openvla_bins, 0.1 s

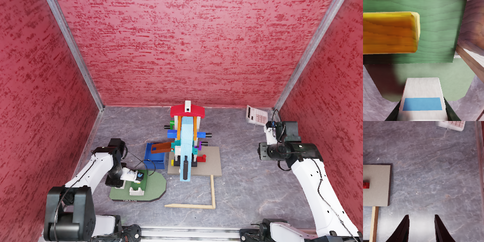R 347 127 776, 0 15 99, 100 1 -1, 33. L -286 277 847, -10 64 76, -4 76 -65, 44. Camera 898, 1 -65 -76

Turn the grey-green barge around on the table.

128 128 128 128 128 128 87 128 128 128 128 128 129 0
